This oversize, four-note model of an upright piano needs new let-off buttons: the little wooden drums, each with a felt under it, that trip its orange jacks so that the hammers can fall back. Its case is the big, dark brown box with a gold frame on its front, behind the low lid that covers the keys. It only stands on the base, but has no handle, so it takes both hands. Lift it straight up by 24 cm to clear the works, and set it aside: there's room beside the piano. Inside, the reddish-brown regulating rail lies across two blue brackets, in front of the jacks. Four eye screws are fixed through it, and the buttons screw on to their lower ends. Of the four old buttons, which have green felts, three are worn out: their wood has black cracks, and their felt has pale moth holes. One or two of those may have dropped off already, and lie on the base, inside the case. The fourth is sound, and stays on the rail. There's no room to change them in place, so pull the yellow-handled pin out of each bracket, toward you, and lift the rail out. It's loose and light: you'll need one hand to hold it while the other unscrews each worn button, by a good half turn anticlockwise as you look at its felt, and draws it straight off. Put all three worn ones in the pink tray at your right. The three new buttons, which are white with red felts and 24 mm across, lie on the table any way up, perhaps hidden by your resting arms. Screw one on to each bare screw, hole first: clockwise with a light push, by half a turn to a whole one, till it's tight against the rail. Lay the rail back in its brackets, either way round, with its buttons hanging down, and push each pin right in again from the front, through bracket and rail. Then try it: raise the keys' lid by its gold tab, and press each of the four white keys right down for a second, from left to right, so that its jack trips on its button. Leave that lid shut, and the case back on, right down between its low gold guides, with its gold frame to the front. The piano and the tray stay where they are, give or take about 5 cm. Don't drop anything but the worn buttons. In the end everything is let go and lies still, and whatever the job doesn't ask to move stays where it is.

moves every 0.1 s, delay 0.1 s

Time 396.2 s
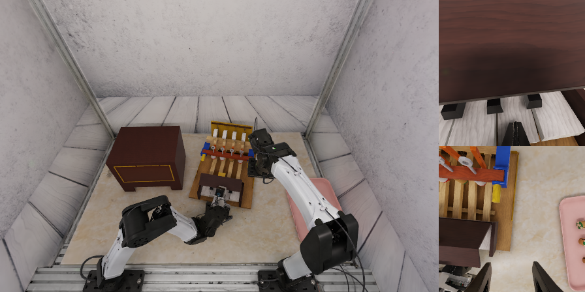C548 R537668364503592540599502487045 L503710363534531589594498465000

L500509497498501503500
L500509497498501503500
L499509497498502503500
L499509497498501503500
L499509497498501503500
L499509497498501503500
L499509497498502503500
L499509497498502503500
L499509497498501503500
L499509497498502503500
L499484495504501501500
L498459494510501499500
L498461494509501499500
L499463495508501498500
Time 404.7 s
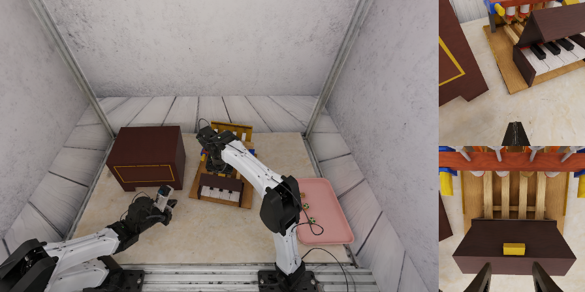C548 R500675372504595530598502479046 L449695351551547572583497444000

R501498498 L470464503513491497500
R501499498 L461462503514488497500
L470463504514490497500
L470464503513490497500
L467466503512489498500
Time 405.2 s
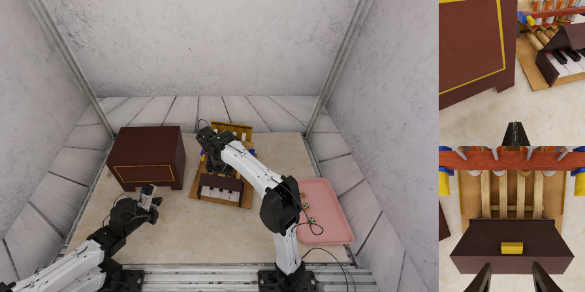C548 R500675372506595530598501478046 L436690350541544580589498455000

L461465503513487498500
L470464503514490498500
L476466503514492499500
L479467504513494500500
L480466504514494500500
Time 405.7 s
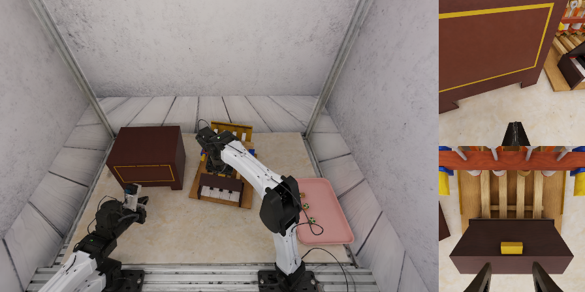C548 R501675372506595530598501478046 L422689350528544585595497470000

L483462505516495500500
L488459506517497500500
L490459507517497500500
L492459507517498501500
L493457508518498501500
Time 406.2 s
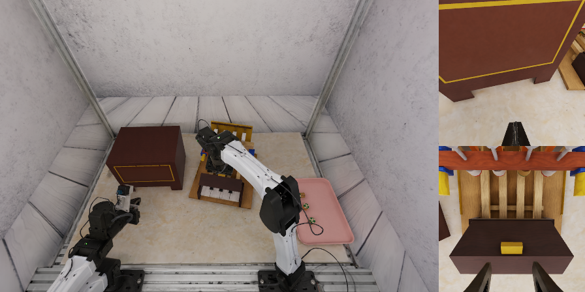C548 R501675372506595530598501478046 L416689349522546586597497477000

L492455509518498501500
L492454509519497501500
L494453509519498501500
L497453509519499502500
L498454510519500502500
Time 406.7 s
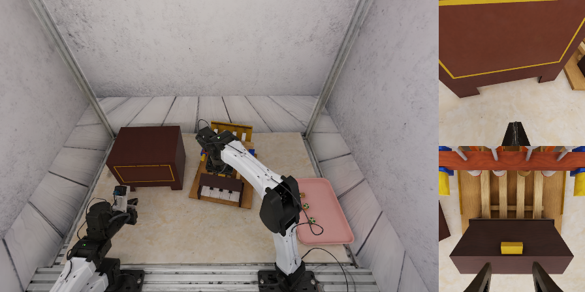C548 R501675372506595530598501478046 L413689349520546586598496480000

L499454510519500502500
L499454510519500502500
L499454510519500502500
L499458509518500502500
L499469508514499501500
